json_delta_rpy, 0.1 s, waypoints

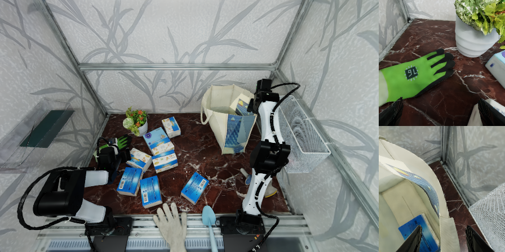R 509 -441 269, 53 -31 -79, -47 -88 3, 55. L 369 339 83, 86 15 -48, 17 -99 0, 95. Camera -124 -60 881, 65 -1 -76, -1 -100 0

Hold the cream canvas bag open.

{"right": {"position": {"x": 0.1, "y": 0.1, "z": 1.6}, "grip": 0.44}, "left": {"position": {"x": 0.1, "y": 0.0, "z": 0.1}}}
